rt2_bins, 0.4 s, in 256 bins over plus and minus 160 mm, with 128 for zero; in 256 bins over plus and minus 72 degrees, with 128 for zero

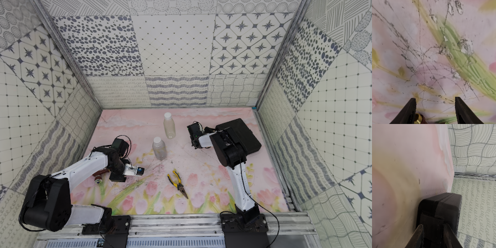R 489 -231 40, 64 -67 -39, 25 -31 92, 23. L 215 265 55, 7 2 -100, -99 8 -7, 49. Camera -129 -58 879, 63 0 -77, -1 -100 -1

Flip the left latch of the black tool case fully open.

0 128 128 128 128 128 128 190 138 174 131 128 132 146 108
